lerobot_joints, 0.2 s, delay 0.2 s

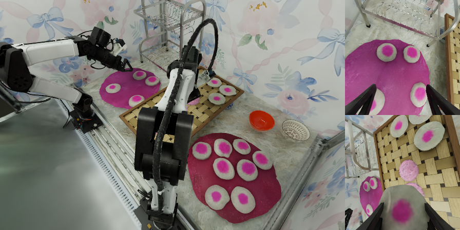R joints 36 99 87 -42 1 52, 369 -38 187, 48 33 -81, -17 -88 -45, 65. L joints 14 57 41 -34 11 -6, 284 339 145, 66 -5 -75, 19 -96 22, 91. Camera -20 -375 672, 41 46 -79, 74 -67 0
{"right_j1.pos": 36.4, "right_j2.pos": 98.8, "right_j3.pos": 87.1, "right_j4.pos": -42.0, "right_j5.pos": 1.0, "right_j6.pos": 52.4, "right_grip.pos": 70, "left_j1.pos": 14.4, "left_j2.pos": 56.8, "left_j3.pos": 41.4, "left_j4.pos": -34.1, "left_j5.pos": 11.3, "left_j6.pos": -6.1, "left_grip.pos": 98}

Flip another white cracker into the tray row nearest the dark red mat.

{"right_j1.pos": 38.8, "right_j2.pos": 97.0, "right_j3.pos": 72.6, "right_j4.pos": -25.8, "right_j5.pos": 25.5, "right_j6.pos": 36.2, "right_grip.pos": 58, "left_j1.pos": 24.4, "left_j2.pos": 62.9, "left_j3.pos": 44.5, "left_j4.pos": -52.9, "left_j5.pos": 1.5, "left_j6.pos": 9.4, "left_grip.pos": 100}
